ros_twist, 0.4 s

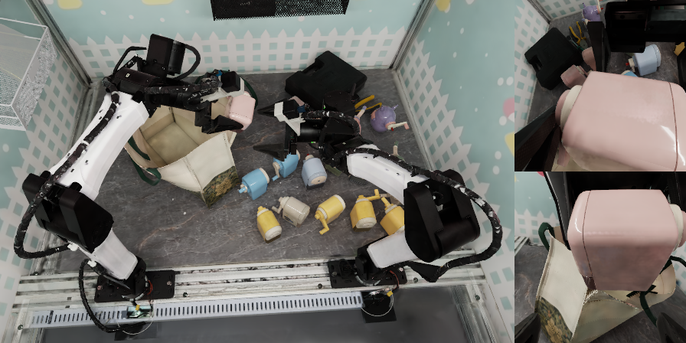R 302 -37 253, 16 98 -9, 97 -14 18, 91. L 319 15 313, 8 -87 -48, -96 7 -28, 79. Camera -158 1 873, 49 -3 -87, -6 -100 0

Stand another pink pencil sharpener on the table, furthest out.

right_twist: {linear: {x: 0.014, y: 0.083, z: -0.002}, angular: {x: 0.01, y: 0.01, z: 0.01}}
right_gripper: {position: 0.086}
left_twist: {linear: {x: 0.004, y: 0.000, z: -0.004}, angular: {x: 0.02, y: 0.00, z: 0.01}}
left_gripper: {position: 0.038}
